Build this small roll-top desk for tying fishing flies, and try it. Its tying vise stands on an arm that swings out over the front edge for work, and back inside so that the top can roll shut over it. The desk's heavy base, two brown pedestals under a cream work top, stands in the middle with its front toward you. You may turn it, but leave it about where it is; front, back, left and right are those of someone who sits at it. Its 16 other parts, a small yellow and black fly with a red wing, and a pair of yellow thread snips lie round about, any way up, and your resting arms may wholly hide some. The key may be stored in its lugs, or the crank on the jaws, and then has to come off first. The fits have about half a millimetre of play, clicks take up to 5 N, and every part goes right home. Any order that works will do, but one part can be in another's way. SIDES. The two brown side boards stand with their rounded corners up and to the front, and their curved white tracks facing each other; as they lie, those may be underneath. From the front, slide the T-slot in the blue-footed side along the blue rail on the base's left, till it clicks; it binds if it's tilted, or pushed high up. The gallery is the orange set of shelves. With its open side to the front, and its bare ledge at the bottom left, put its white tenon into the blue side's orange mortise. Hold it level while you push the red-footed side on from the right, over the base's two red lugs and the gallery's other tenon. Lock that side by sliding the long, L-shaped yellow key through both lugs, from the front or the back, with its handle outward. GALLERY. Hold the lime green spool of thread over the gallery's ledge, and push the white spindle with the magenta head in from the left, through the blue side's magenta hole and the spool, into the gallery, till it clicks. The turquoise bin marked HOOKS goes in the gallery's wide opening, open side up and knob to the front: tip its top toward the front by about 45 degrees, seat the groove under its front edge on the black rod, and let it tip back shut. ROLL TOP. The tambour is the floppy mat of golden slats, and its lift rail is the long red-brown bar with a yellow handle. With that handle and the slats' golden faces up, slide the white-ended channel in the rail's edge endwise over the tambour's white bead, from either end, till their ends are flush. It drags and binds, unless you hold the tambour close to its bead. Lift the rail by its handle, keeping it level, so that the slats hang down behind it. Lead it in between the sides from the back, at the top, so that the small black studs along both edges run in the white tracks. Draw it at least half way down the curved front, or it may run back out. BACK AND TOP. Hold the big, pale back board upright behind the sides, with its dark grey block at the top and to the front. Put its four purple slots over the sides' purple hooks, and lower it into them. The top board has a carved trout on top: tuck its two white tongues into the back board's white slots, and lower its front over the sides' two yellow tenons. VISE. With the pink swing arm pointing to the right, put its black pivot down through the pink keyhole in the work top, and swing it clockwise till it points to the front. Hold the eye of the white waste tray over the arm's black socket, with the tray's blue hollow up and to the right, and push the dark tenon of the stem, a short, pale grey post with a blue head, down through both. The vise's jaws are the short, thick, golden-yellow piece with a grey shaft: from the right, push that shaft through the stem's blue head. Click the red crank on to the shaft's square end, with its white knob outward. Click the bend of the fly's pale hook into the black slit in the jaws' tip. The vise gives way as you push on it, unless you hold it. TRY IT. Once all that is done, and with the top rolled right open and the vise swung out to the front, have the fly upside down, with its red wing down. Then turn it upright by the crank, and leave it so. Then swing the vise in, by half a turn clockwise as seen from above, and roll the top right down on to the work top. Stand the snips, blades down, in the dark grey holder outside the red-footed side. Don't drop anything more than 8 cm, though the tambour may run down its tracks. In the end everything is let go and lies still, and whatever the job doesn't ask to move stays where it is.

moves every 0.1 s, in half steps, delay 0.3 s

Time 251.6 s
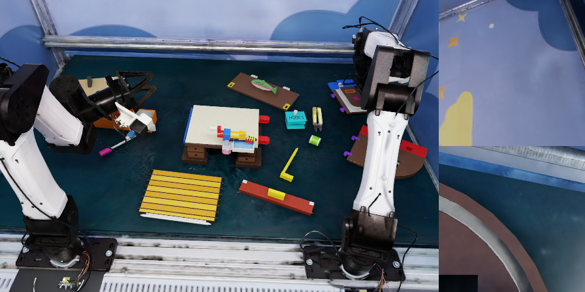C548 R626665443545589507518498402041 L467620410586486549492592539056

R424434539528496520490 L502498513
R422432535529498521490 L504498514
R420432532530498524490 L504498514
R408436533530498527490 L503498511
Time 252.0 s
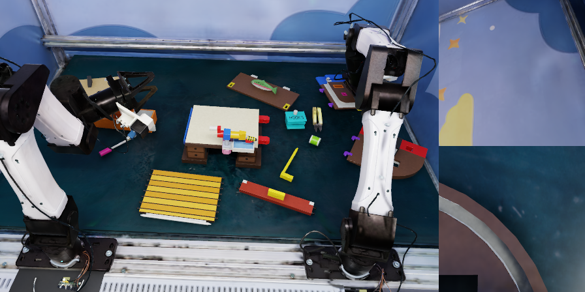C548 R615665446536593511521504402041 L468620410586486549492592539056

R424438534528498523490 L503502508
R415440537530496524490 L502502507
R413438534528496525490 L503502508
R404436535530496530490 L503500508
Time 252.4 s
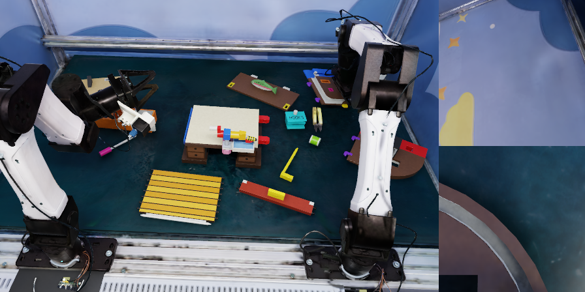C548 R602664448523596517522512403041 L468619411586486550492591540056

R420434535530496524490 L505502507
R414432533528496525490 L503504506
R411430530527496527490 L503504506
R402430528527494533490 L503504506
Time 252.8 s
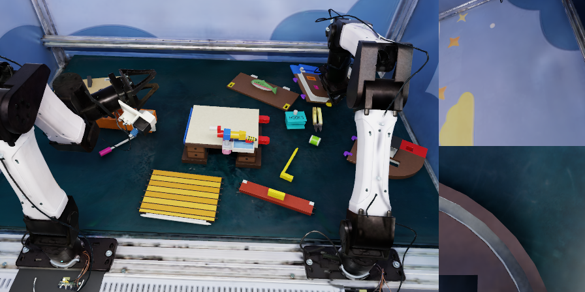C548 R592664449513597520523517404041 L468619411586486550492591540056

R416432527527496527490 L503504506
R413430524526494528490 L503504506
R409426523524494530490 L503504506
R399424519524492533490 L502504504
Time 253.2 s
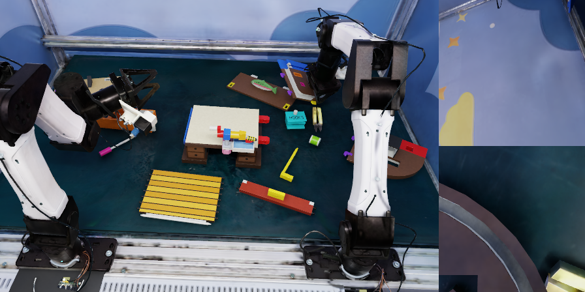C548 R580663449501597524523523405041 L469619412586486550492591540056

R413426519523494529490 L503502503
R409424515523492531490
R407422513521492533490 L504500501
R398420508522492536490
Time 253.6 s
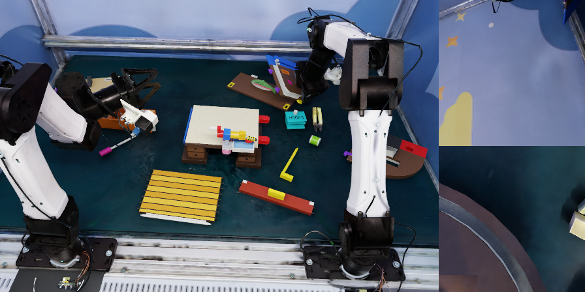C548 R568661449489596526523528407041 L469619412585486550492592539056

R414422511521492530490
R410420507520492532490 L501500501
R408418503520490534490
R398416497517490537490 L503500503
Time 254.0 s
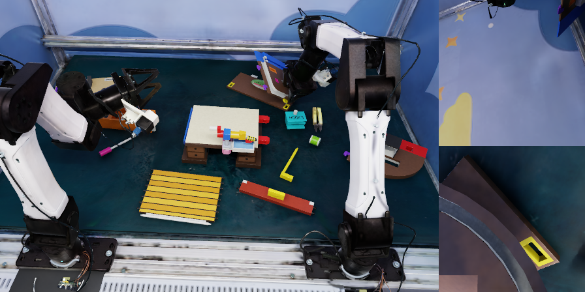C548 R556660447476594526522531408041 L470619412586486550492592539056

R414418500519490533490
R409414499519490533490
R406414491516488536490 L501500501
R396412484515486540490
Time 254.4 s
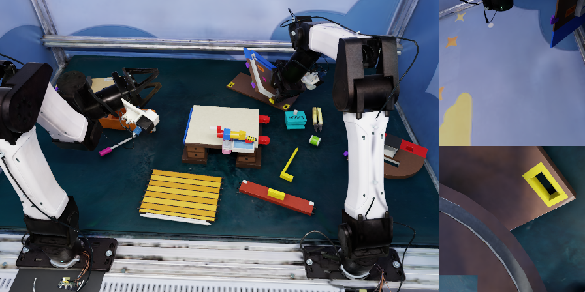C548 R544657443463590525521534408041 L470619413586486550492592539056

R409416488516486536490 L501500501
R406414482513484536490 L501500501
R408410479512484538490 L503500503
R405404474512484540490
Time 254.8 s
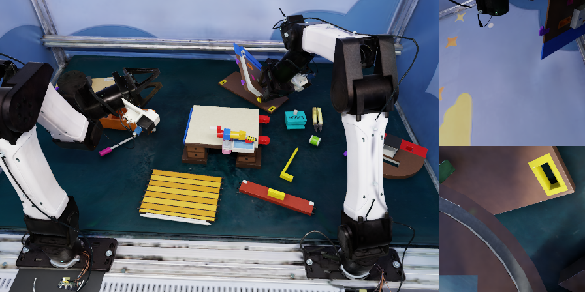C548 R535654440453585523520536409041 L470619413585486550492592539056

R420408479513486536490
R418406474512486538490 L503500500
R416404470510484539490
R410402459508482542490
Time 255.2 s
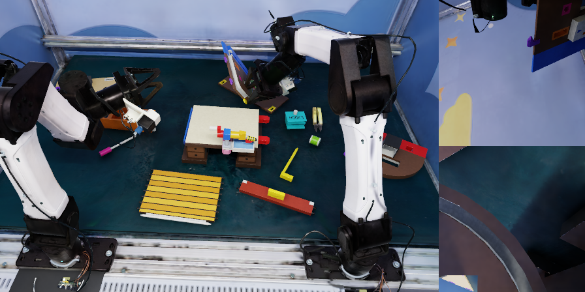C548 R524652435442580517521535409041 L471619413586486550492592539056

R422406467510484536490 L501498501
R423402463509482538490
R426400460508480539490
R425400454506480541490 L503498500
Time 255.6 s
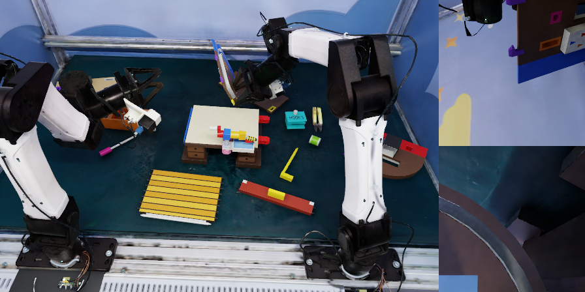C548 R513647427431572510522534409041 L471619413585486550492592539056

R434406462508482536490
R440408465507484534490
R449410470509484532490 L501498501
R455414470510486531490
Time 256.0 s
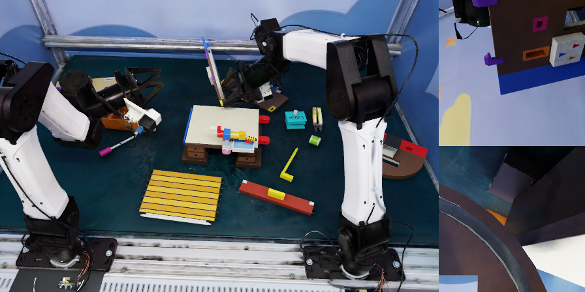C548 R506644422424565504523533409041 L471619413585486550492592539056

R458416472510486528490
R462418479511488526490
R467418483513488525490
R468420485513488525490 L501500501
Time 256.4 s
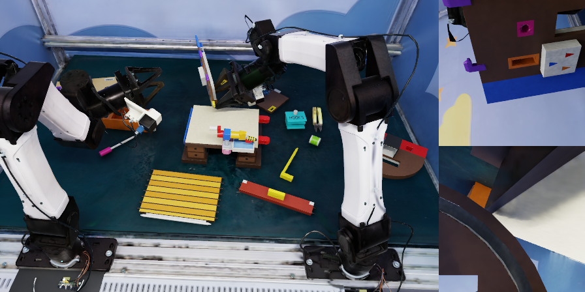C548 R501641417420560499525531408041 L471619414585486550492592539056

R471422482514488523490
R468422479514488523490
R468424479511488524490 L501500501
R471424484512488522490
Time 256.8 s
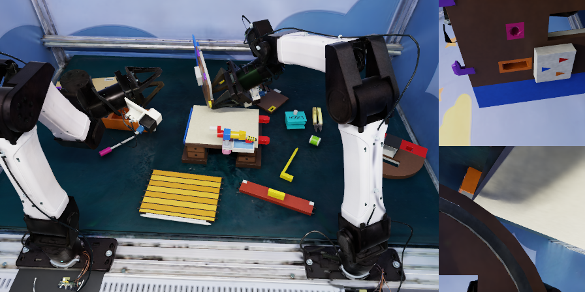C548 R499639415418557496525531408041 L471619414586486550492592539056

R477428490514490521490
R478430494515492519490
R480430495515492519490
R480430495515492519490
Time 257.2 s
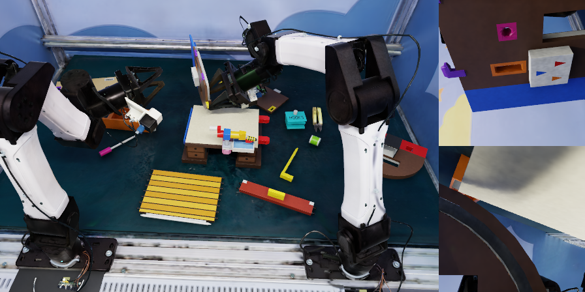C548 R497638412416555494526530408041 L472619414586486550492592539056

R481432494515492519490
R483438495515492516490
R487454499511494512490
R492476503505498507490
